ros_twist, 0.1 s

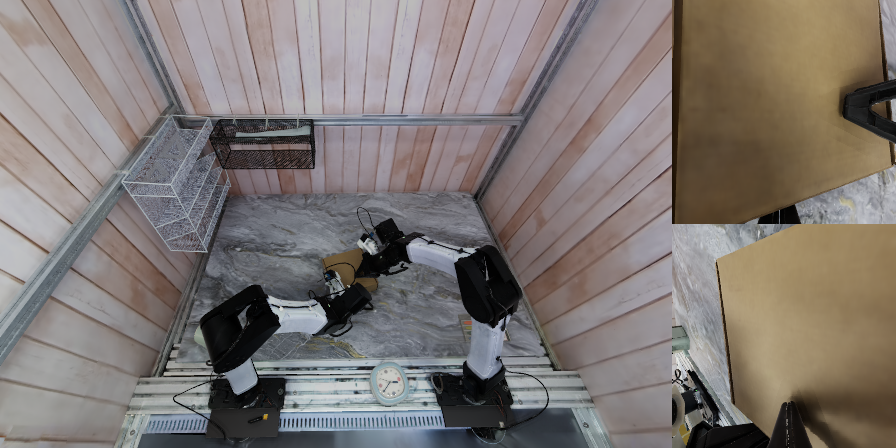R 329 -11 64, -2 67 -74, 22 -72 -66, 0. L 259 12 33, 62 -27 -74, 25 -83 50, 3. Camera -121 61 878, 64 0 -77, -1 -100 -1

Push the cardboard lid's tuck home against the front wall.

right_twist: {linear: {x: 0.011, y: -0.016, z: 0.068}, angular: {x: -0.05, y: -0.05, z: 0.05}}
right_gripper: {position: 0.000}
left_twist: {linear: {x: -0.088, y: -0.002, z: 0.108}, angular: {x: 0.34, y: -0.08, z: -0.78}}
left_gripper: {position: 0.015}
